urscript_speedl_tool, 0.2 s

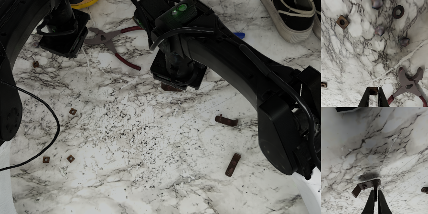R 28 814 356, 0 100 0, 92 0 -39, 4. L -203 806 431, 1 100 -3, 39 2 92, 12. Camera 858, -1 94 35, 100 1 0

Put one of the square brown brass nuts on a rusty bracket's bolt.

speedl(in_tool([0.001, 0.002, 0.011, 0.00, 0.00, 0.00]), a=5) # right
rq_move(255) # right
speedl(in_tool([-0.002, 0.001, -0.006, 0.00, 0.00, -0.18]), a=5) # left
rq_move(255) # left
